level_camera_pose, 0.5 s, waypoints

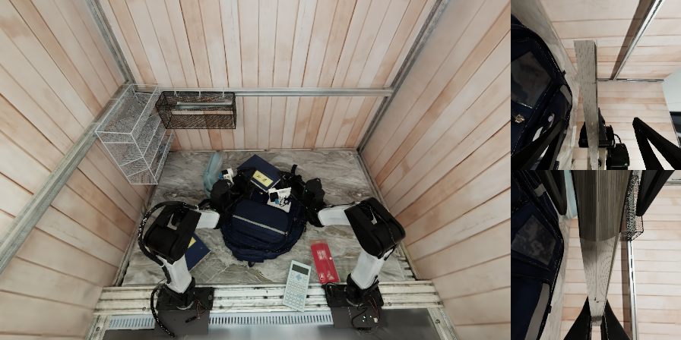R 107 712 555, -59 3 81, -2 -100 3, 9. L -10 707 536, 68 2 73, 1 -100 2, 93. Camera 888, 0 78 63, 100 0 0
R527678389441503581498400503009 L497677384568502573501400502093

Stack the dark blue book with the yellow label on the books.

R527678389441504581498400503000 L498677384568502573501400502093
